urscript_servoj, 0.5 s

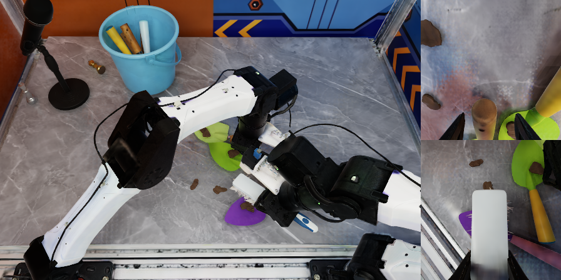R joints 53 56 34 -39 -1 4, 142 -112 97, 28 39 -88, 76 -65 -4, 32. L joints -53 145 128 -67 -4 60, 322 -100 30, 13 -4 -99, -91 38 -14, 55. Camera -116 4 720, 55 -1 -84, -1 -100 0
servoj([0.9278, 0.9823, 0.5870, -0.6819, -0.0159, 0.0718]) # right
rq_move(167) # right
servoj([-0.9220, 2.5253, 2.2409, -1.1656, -0.0614, 1.0455]) # left
rq_move(104) # left

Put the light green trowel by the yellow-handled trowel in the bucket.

rq_move(255) # right
servoj([-0.9212, 2.5365, 2.2380, -1.1331, -0.0590, 1.0739]) # left
rq_move(103) # left
